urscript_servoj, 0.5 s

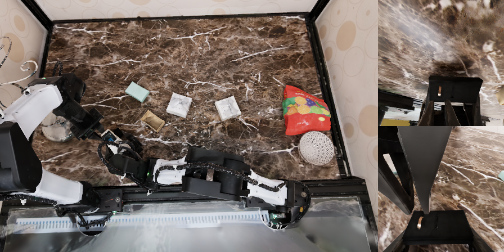R joints 79 135 76 28 33 17, 201 235 31, 67 60 -43, 67 -74 1, 70. L joints 2 98 59 -69 15 -39, 213 273 62, -28 -28 -92, 71 -71 0, 13. Camera 4 -27 811, 30 0 -95, -3 -100 -1
servoj([1.3761, 2.3508, 1.3255, 0.4919, 0.5769, 0.2931]) # right
rq_move(66) # right
servoj([0.0403, 1.7146, 1.0290, -1.2099, 0.2648, -0.6832]) # left
rq_move(220) # left

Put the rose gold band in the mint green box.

rq_move(74) # right
servoj([0.0072, 1.7422, 0.9826, -1.1495, 0.2455, -0.6409]) # left
rq_move(219) # left
